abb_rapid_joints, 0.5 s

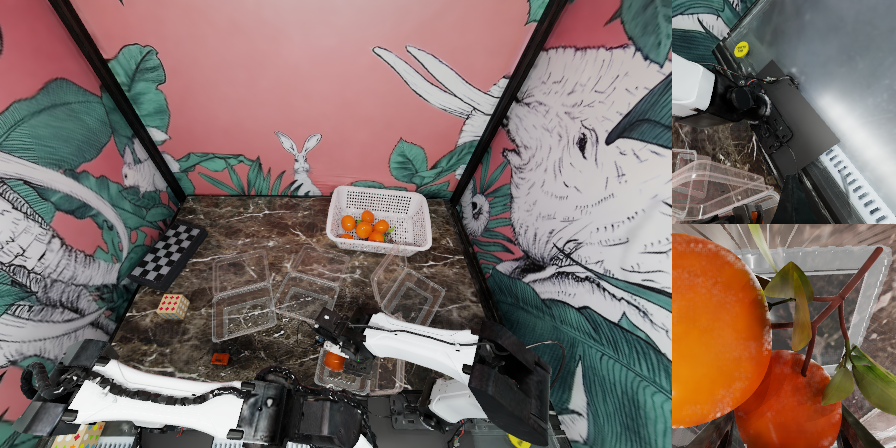R joints 60 83 45 -56 9 -16, 122 -141 42, 9 -14 -99, 96 -24 12, 68. L joints -93 90 65 -19 2 37, -47 -132 170, -11 -71 -70, -77 51 -39, 0. Camera -52 -59 798, 64 -1 -77, 0 -100 1
T_ROB_R: MoveAbsJ [60.4,82.8,45.3,-56.3,9.0,-16.1], vmax, fine, tool0;
T_ROB_R: g_MoveTo 67.7;
T_ROB_L: MoveAbsJ [-93.5,90.2,65.2,-19.4,2.0,36.7], vmax, fine, tool0;
T_ROB_L: g_MoveTo 0.0;

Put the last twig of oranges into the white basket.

T_ROB_R: MoveAbsJ [59.4,83.3,44.4,-51.9,8.2,-17.9], vmax, fine, tool0;
T_ROB_R: g_MoveTo 54.7;
